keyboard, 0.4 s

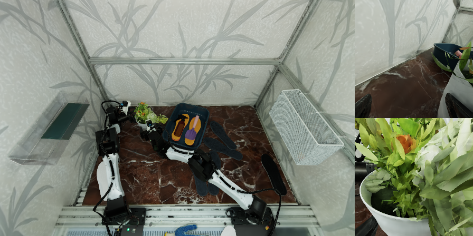R -189 817 616, -41 8 91, 91 -1 41, 93. L -277 822 747, 81 8 58, 58 -22 -78, 93. Camera 889, 0 77 64, 100 0 0

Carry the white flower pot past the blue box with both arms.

R> f1
